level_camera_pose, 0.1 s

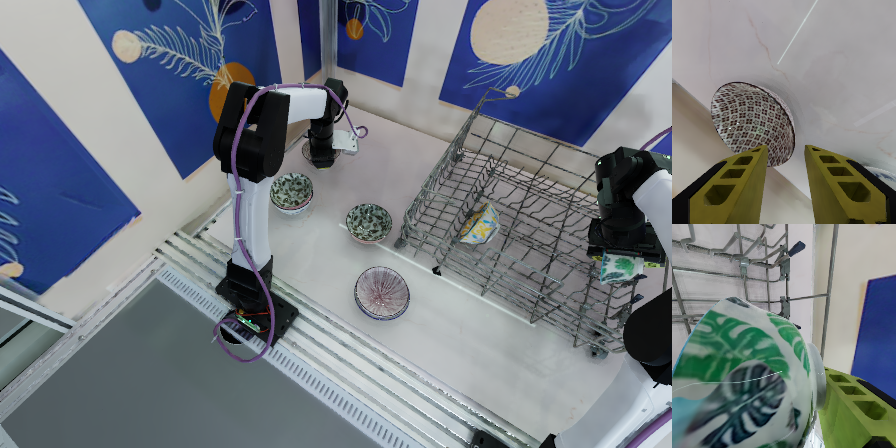R 571 540 295, 57 80 -17, 65 -58 -49, 51. L -40 625 678, -4 95 32, 11 32 -94, 34. Camera 708, 0 82 58, 100 0 0
R643635324557580483565442451051 L490656420496595532511532406034

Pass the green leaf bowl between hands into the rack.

R641641324554582478567443452033 L490662419493596529510529405032
